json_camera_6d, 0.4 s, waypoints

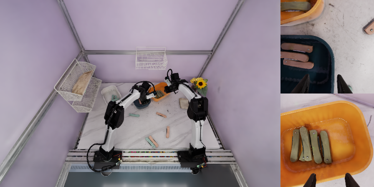R 263 -32 1018, -19 18 97, 93 -28 23, 42. L 49 72 936, 25 39 88, 36 81 -46, 42. Camera 885, 0 -63 -78
{"right": {"position": [0.263, -0.032, 1.018], "rotation": [-0.310, -0.944, 0.116, 0.932, -0.278, 0.232], "gripper": 0.042}, "left": {"position": [0.049, 0.072, 0.936], "rotation": [0.898, -0.435, -0.065, 0.360, 0.810, -0.463], "gripper": 0.042}}

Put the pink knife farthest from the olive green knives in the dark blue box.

{"right": {"position": [0.263, -0.032, 1.018], "rotation": [-0.310, -0.944, 0.116, 0.932, -0.278, 0.232], "gripper": 0.042}, "left": {"position": [0.046, 0.073, 0.945], "rotation": [0.904, -0.426, -0.036, 0.363, 0.809, -0.462], "gripper": 0.043}}
